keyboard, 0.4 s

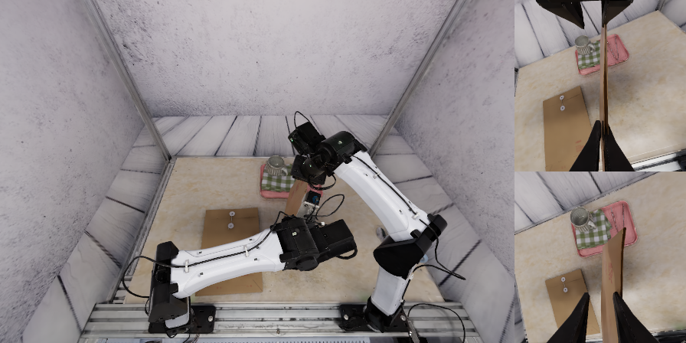R 150 512 431, -3 88 47, 95 18 -27, 30. L 110 540 271, 9 68 73, 94 19 -28, 1. Camera 802, -1 75 66, 100 1 0

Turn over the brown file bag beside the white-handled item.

R> d18 r10 w39 i8 q17 l6 L> d24 f17 s21 k5 q6 l16 x1
